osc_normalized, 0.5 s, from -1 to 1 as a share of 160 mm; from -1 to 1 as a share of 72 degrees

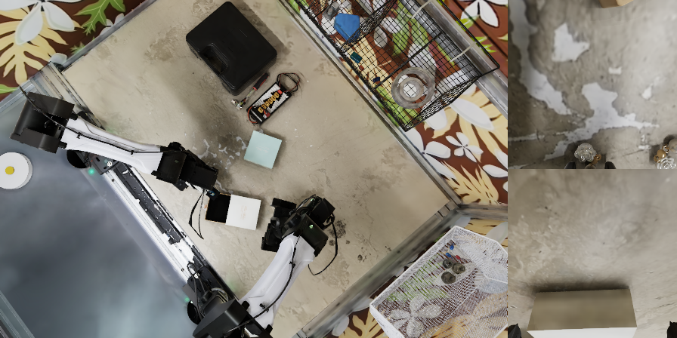R 265 -225 61, -21 27 -94, -80 -60 1, 94. L 173 39 20, -1 1 -100, -98 -20 1, 20. Camera 278 -135 924, 6 7 -100, 77 -63 0

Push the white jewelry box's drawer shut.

[0.000, 0.000, 0.000, 0.000, 0.000, 0.000, -1.00, -0.056, -0.122, 0.180, -0.093, -0.031, 0.097, 0.55]
